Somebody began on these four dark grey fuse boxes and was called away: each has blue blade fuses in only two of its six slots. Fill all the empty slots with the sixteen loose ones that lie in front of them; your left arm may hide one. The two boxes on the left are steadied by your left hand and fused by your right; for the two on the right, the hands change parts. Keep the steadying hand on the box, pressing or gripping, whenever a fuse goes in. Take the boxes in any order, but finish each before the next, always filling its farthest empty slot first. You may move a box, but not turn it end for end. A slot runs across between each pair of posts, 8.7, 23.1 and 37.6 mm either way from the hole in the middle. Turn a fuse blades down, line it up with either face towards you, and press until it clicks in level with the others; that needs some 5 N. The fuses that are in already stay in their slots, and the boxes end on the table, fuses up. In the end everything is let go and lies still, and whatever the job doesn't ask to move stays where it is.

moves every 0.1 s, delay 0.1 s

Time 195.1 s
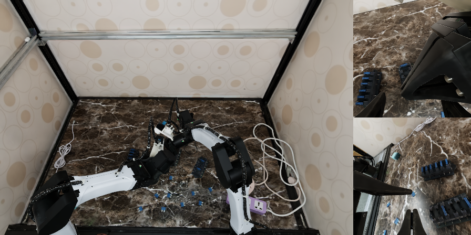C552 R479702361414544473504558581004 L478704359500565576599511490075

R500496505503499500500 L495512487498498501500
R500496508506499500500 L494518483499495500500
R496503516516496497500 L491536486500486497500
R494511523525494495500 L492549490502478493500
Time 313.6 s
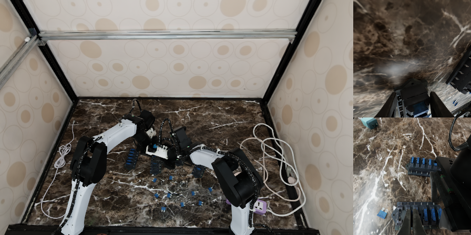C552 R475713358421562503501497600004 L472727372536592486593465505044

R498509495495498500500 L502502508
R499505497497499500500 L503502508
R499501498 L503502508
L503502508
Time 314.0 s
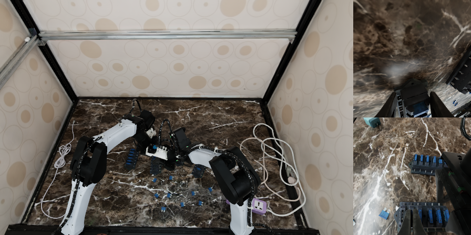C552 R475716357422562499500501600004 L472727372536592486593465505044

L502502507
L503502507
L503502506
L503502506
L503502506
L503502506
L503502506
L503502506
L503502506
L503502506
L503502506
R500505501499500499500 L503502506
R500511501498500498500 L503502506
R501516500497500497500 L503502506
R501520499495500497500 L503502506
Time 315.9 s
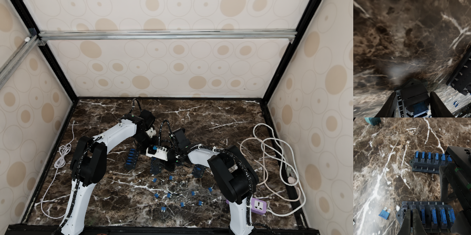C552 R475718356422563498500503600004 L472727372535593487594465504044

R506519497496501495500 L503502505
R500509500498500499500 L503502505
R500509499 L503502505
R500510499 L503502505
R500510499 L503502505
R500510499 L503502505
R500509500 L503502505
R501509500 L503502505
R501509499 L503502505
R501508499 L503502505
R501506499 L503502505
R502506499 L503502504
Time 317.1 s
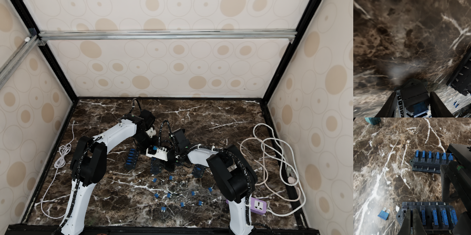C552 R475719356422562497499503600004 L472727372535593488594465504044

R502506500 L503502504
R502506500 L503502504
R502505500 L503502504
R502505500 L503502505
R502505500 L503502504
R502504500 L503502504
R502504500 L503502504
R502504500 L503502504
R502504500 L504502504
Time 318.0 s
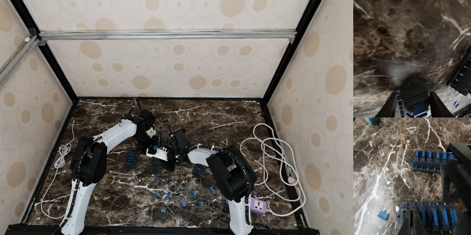C552 R475720357422562497499504600004 L472727372535593488594465504044

R502504500 L503502504
R502503499 L503502504
R502503499 L503502504
R502502499 L503502504
R502502499 L503502504
R502502499 L503502504
R502502499 L503502504
R502502498 L503502504
R501502498 L503502504
R501501498 L503502504
R501501498 L503502504
R501501498 L504502504
R501501498 L503502504
L503502504
L503501504
L503502504
L503502504
R500497499 L503502504
R499494499 L503501504
R499488500 L502501503
R500483500 L502501502
R500480500 L501501502
R500478500 L501501502
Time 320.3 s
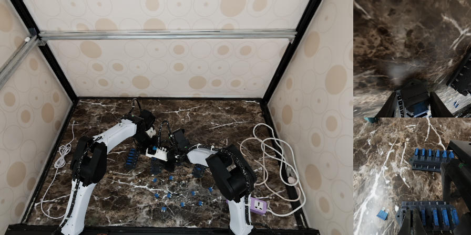C552 R475720357423564497500504600004 L472727372535593488594465504044

R499478501502499502500 L501501502
R499478501503499504500
R499478502504498505500
R499478503506498506500
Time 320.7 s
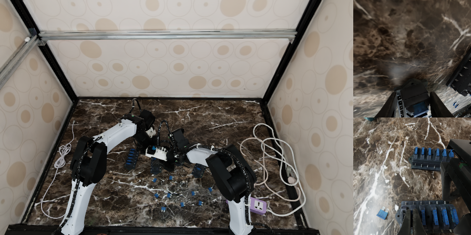C552 R475720357424565498500504600004 L472727372535593488594465505044

R499478503506498506500
R499478503505498506500
R499478503504498505500
R499478503504498505500
R498478503504499505500
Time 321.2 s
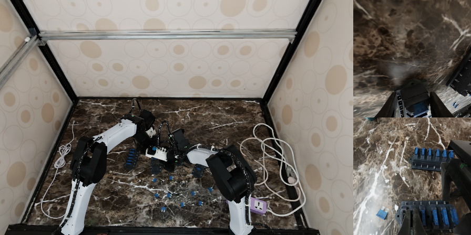C552 R475720357424565498500503600004 L472727373535593488594465505044

R497479502503499505500
R496480501503498505500 L498501500
R494481502503498505500 L496502501
R493482503503498506500 L494502502
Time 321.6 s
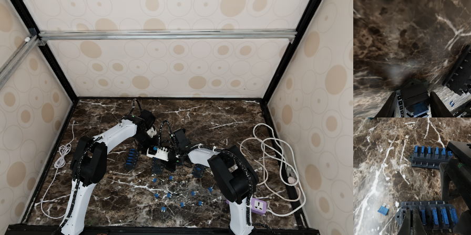C552 R476719356425566499500503600004 L474727372538591487592462506044

R493484503503498506500 L494502502
R493485503503498505500 L494503502
R493487502502498505500 L493503502
R493488502502498505500 L493503502
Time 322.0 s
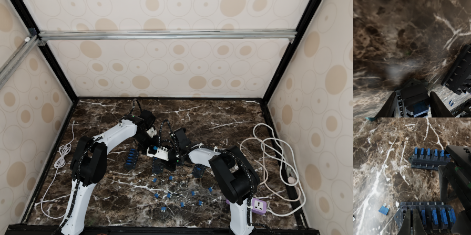C552 R476718357424565499500502600004 L474727372539591487592461506044

R493490502502498504500 L493503502
R494491502502498504500 L493503502
R494492502502499503500 L493503502
R494493502502499503500 L493503502502501502500
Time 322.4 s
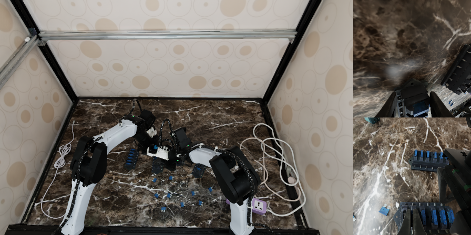C552 R476717357423564499500502600004 L474727372539591487592461506044

R495494502502499502500 L493503501502501502500
R496495502 L493503501502501502500
R497496502 L493503501
R498498502 L493504501501501503500
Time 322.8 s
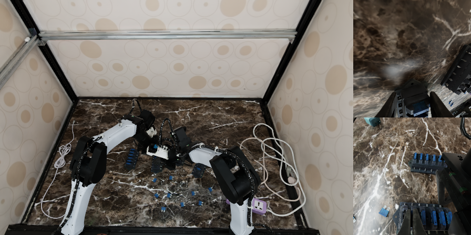C552 R476716357422563499499501600004 L474727373539591488592461506044

R499499502 L494504501
R501504502 L494504500
R506521500497503494500 L494504500
R509531497495504491500 L494504501
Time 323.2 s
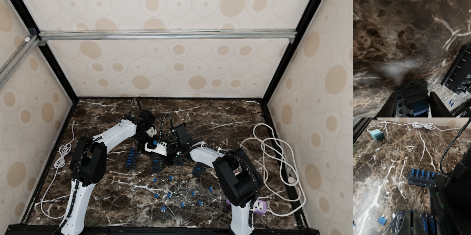C552 R473707359417555499496495600004 L474727373539591488592461505044

R500500500500500500500 L500500500500500500500
R500500500
hold
hold
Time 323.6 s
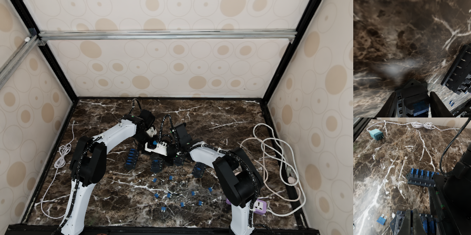C552 R473707359417556500496495600004 L474727373539591488592461505044

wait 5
R503502501499501499500
R507503502498502497500 L499500501501500501500
R512506503497503495500 L499501502503500501500
R517509504495505493500 L499501503505499502500
R519512505496505493500 L498501505507499502500
R518513506497505493500 L498502506509499503500
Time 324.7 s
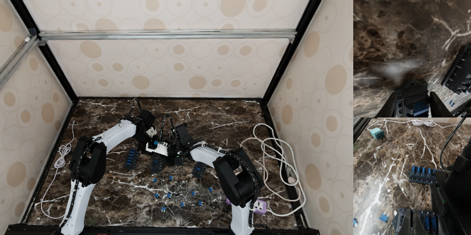C552 R474709358418557499497498600004 L474727373540591489592461504044

R513514504498504494500 L498502507510499504500
R510517502498503494500 L498502508511498505500
R508518501499503495500 L498502508510498505500
R508521501499502495500 L498502507509498504500
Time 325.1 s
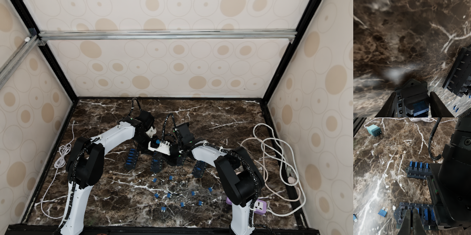C552 R476709360419558500499499600004 L473727374538592497593462502044

R508522501498502495500 L499502505507498503500
R507521502499502495500 L500502503505499503500
R507519502499502496500 L500502500503499502500
R507516502499503496500 L501502498
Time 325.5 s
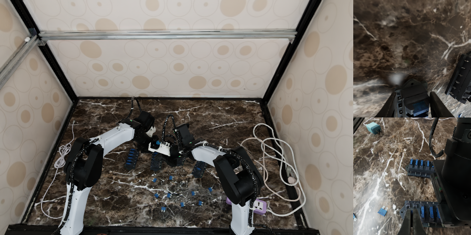C552 R477711359419559500499500600004 L473727377536593505593464500044

R507515502499502496500 L502502495
R507515502499502496500 L502502494
R507515502499503496500 L502502494
R506514501499502496500 L502502494
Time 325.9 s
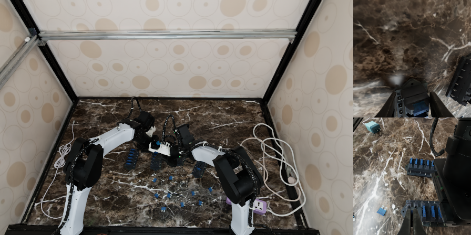C552 R477712360420559500500499600004 L472727377535593506594465499044

R504510500499502497500 L502502494
R502504501 L502502494
L502502494
L502502494
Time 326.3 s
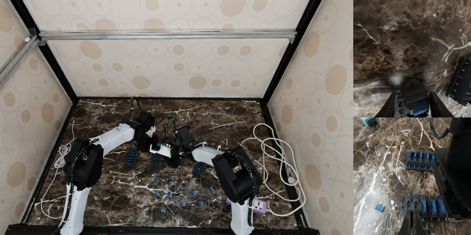C552 R478715360421562501502500600004 L472727377535593506594465499044

L502502494
L502502494
L502502494
L502502494499500501523
L502502494499500501523
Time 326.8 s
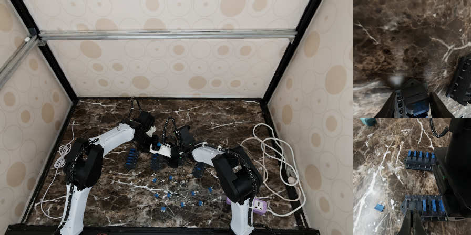C552 R479715360422562501502500600004 L472728378535594507594465500047

L504499492498500500514
L505496492497501498500
L504497493497501498500
L503497494497500498500
L504496494496501498500
L504496494495502498500
L504495494492503498500
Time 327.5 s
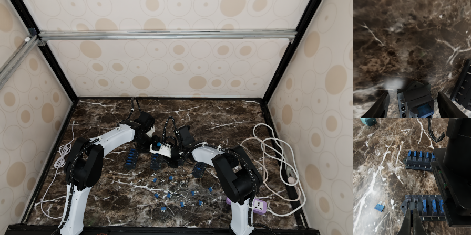C552 R479715360422562501502500600004 L471729378533594507594467500065

L505494495489504497500
L506493494487505496500
L507493492487506495500
L504492492488506495500
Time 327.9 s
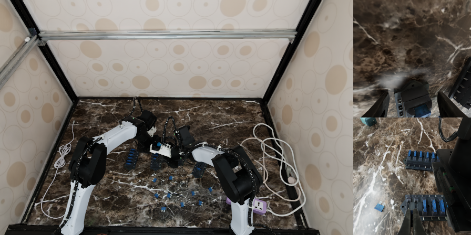C552 R479715360422562501502500600004 L473729377532595499595468501065

L503492492490505495500
L504492492493504496500
L504493493495504496500
L504493495497503496500
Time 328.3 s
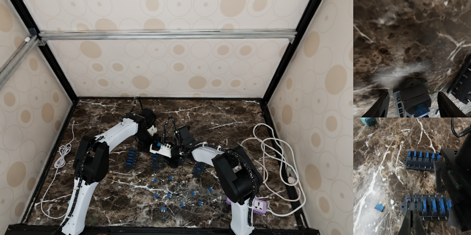C552 R479715360422562501502500600004 L473728376533594491594467501065

L504493497498503496500
L504493498498502496500
L504493500499501497500
L503494502
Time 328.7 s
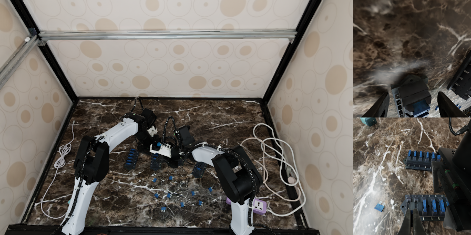C552 R479715360422562501502500600004 L473728375534593487594466501065

L502494503
L501495503
L501496503
L500497503
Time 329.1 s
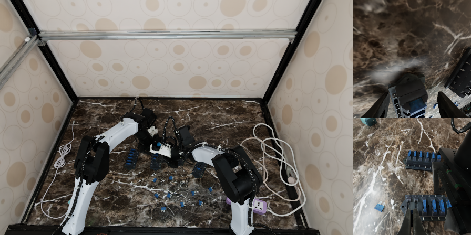C552 R479715360422562501502500600004 L474728375536592486593464500065

L500497502
L500497502
L500497502
L501497502
L501497502
L500497502
L500498502
L500498501
L500498501
L500498501
L500498501
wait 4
L500500501500500500494
L500501501500500500494
R499499500 L500503502500499500489
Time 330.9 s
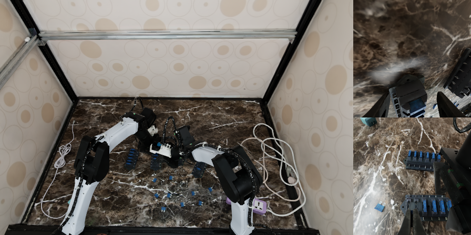C552 R479715360422562501502500600004 L474727375536592487593464500062

R498500501 L500504502500499500489
R496500503 L500504502500499500489
R494500504 L500504501500499500489
R491501506 L499504500500499500489
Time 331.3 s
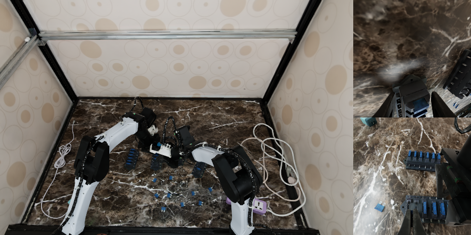C552 R479715360422562501502500600004 L474727376536592488593463500047

R489501508 L499504499499499500489
R488501511499500500500 L499504499499499501494
R487504510 L499504498499500501494
R489505507 L499504498499500501494
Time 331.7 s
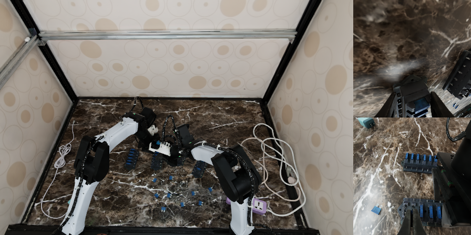C552 R477714362421561502502499600004 L474727376537592488593463500045

R491506503 L499504498499500501504
R493505502 L499504498
R493505502 L499504498
R494505502 L499504498
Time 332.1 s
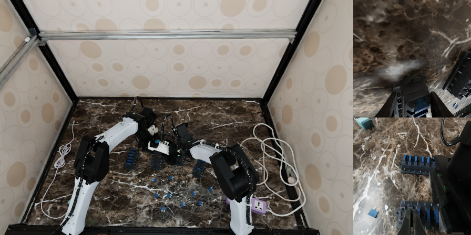C552 R476714363421561502502500600004 L474727376537592488593463500045

R494506502 L499504498
R494506502 L499504498
R494506502 L499504498
R496505500 L499504499
R498503500 L499504498
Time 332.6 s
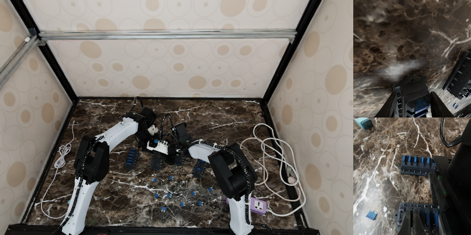C552 R475715363421561501502501600004 L474727376537592489593463500045

L499503498
L499503498
L499503499
L499503499
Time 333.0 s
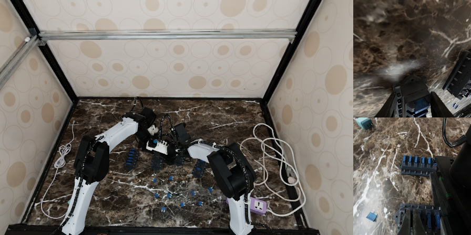C552 R474716363421562500502501600004 L474727376537592489593463500045

L499503498
L499503499
R501500500501501499500 L500503498
R501500500501503499500 L500503498
R502500500501504499500 L500503498
R502500499501505500500 L500503498
R503499498501505500500 L500503499
R503497499501504501500 L499503499
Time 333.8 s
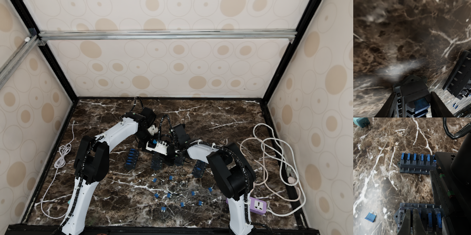C552 R475717363423563502505503600004 L474727376537592489593463500045

R502492500503504502500 L499503499
R501490501504503502500 L499502499
R501489500504502502500 L500502499
R500486501504501503500 L500502499
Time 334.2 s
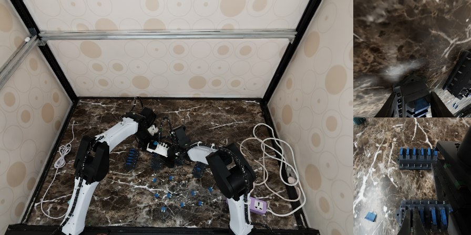C552 R475720362424564504508504600004 L474727376537592489593463500045

R500485501504500503500 L500502499
R500487501504500502500 L499502499
R500492501503500502500 L499502499
L500502499
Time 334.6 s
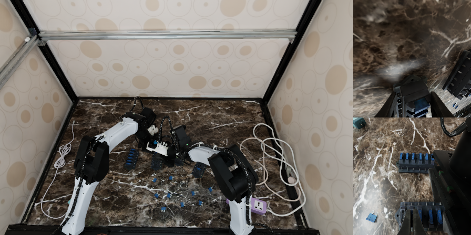C552 R475716363422563506509501600004 L474727376537592489593463500045

R501503499 L500502499
R501502500 L500502499
L499502499
L499502499
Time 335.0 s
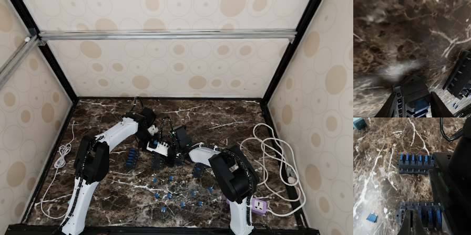C552 R475716362422562507509500600004 L474727376537592489593463500045

L499502499
L500502499
R499507501498499499500 L500502499
R499513501497499498500 L500502499
R500517500496499497500 L500502499
R500522499495499497500 L499502499
R503525496493499495500 L499502499
R506527494493500494500 L500502499
R507524494493500493500 L500502499
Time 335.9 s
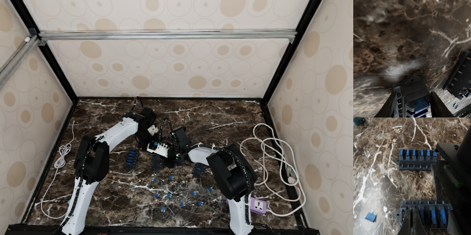C552 R476719362423564505509503600004 L474727376537592488593463500045

R509524493492501493500 L500502499
R503514496496500497500 L499502499
R498504500499498500500 L500502499
R498504500 L500502499
R498504500 L500502499
R498505500 L499502499
R498505500 L499502499
R498505500 L499502499
R498505500 L500502499
R498505500 L500502499
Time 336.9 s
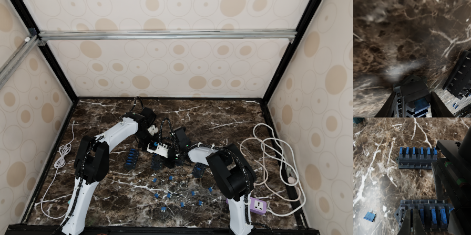C552 R476720362423564505509503600004 L474727376537592488593463500045

R499505498 L500502499
R500503498 L499502499
R500502498 L499502499
L499502499
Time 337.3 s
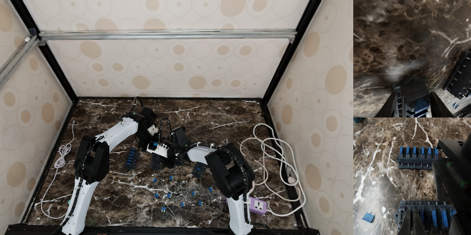C552 R475721362423564504508503600004 L474727376537592488593463500045

L500502499
L500502499
R518534482489503489500 L500502499
R535567464479505478500 L499502499
R550585457475507470500 L499502499
R565601450472510462500 L499502499
R576611432465509455500 L500502499
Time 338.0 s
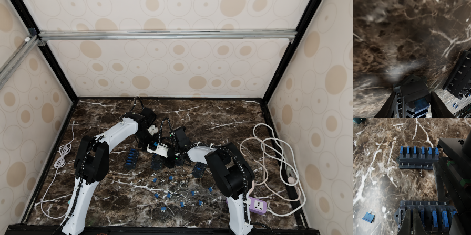C552 R475721362423564503507504600004 L474727376537592488593463500045

R585620413458508450500 L500502499
R583616423462509451500 L500502499
R500500500500500500500 L499502500
R500500500500500500500 L499502500
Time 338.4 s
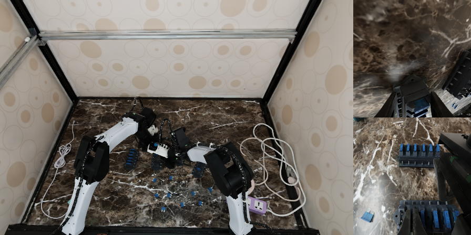C552 R475722362423564502507505600004 L474727376537592488593463501045

R500502499 L499502499
R502504498 L499502499
R502504498 L499502499
R502504499 L499502499
R502504498 L499502499
R502504499 L499502499
R502504498 L499502499
R502504499499501499514 L499502499
R502504499499501499506 L499502499
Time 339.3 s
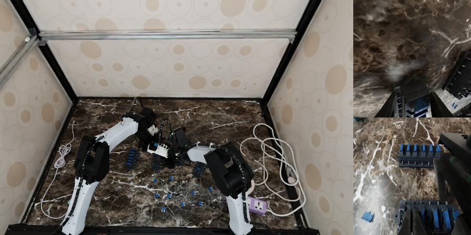C552 R475722362423564502507505600006 L474727376537592488593463501045

R502504499 L499502499
R502503500 L499502499
R502503500 L499502499
R502503500 L499502499
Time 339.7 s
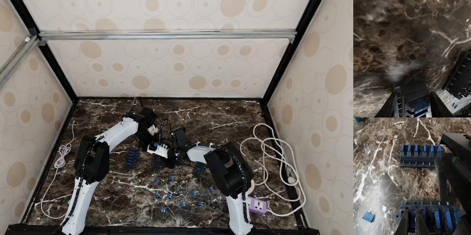C552 R475722362423564501506505600010 L474727376537592488593463501045

R502503500 L499502499
R502502500 L499502499
R502501500 L499502499
R501495501502501500500 L499502499
R501490501 L499502499
R505484501504501501500 L499502499
R510477500505501502500 L499502499
R522473495506500502500 L499502499
R533470491506500504500 L499502499
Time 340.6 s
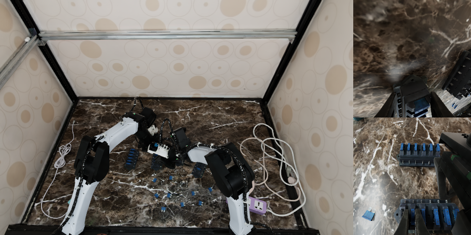C552 R477722362424564504508504600010 L474727376537592488593463501045

R539470487506498504500 L499502500
R539468486507497506500 L499502500
R528467489507495507500 L499502500
R518470490507494507500 L499502500
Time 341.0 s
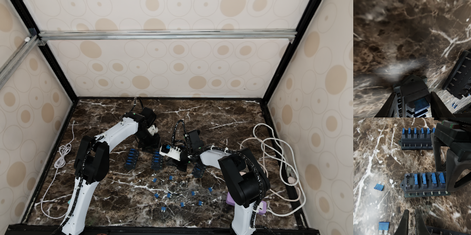C552 R491720358425566507512503599010 L474727376537592488593463501045

R505474494506494507500 L499502500
R499477495505494507500 L499502500
R496478497505495507500 L499502500
R495477499505495507500
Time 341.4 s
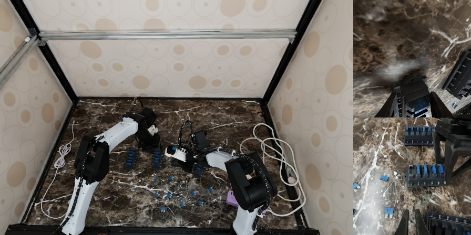C552 R496718356425566507511502599010 L474727376537592488593463501045

R495477499505496507500 L499502500
R495477500505496507500 L499502500
R495479501504497506500 L499502500
R496486501503498504500 L499502500
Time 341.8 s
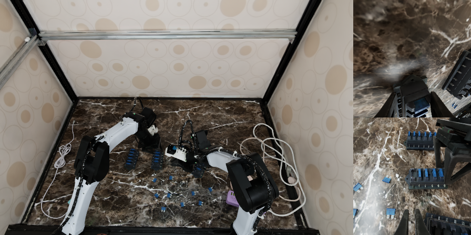C552 R495715356423563507508500600010 L474727376537592488593463501045

R497493501 L499502500
R498497502 L499502499
R499497502 L499502500
R499498503 L499502500
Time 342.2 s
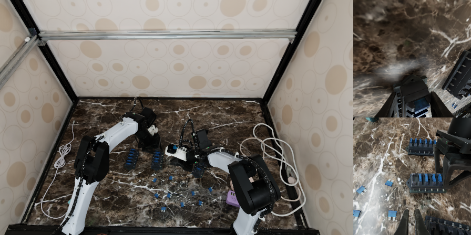C552 R494713356421561506507499600010 L474727376537592488593463501045

R499498503
R499498503
R499498503 L499502500
R499498502 L499502500
R500498502
L499502500
L499502500
L499502500
L499502500
L499502500
L499502500
R500501501500500500506 L499502500500500500521
R500501501500500500506 L499502500500500500521
L500500500501500500514
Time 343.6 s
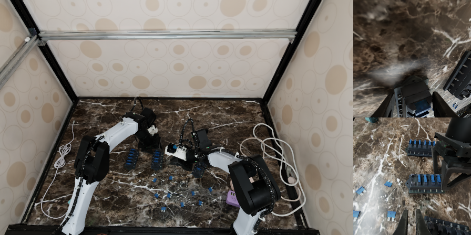C552 R494713356421561506507499600013 L474728376537592487593463502057

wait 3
R501500501498500500500 L498495502
R501499503497501500500 L497491502
R504495509491502502500 L495482503
R507493512483503503500 L493473504
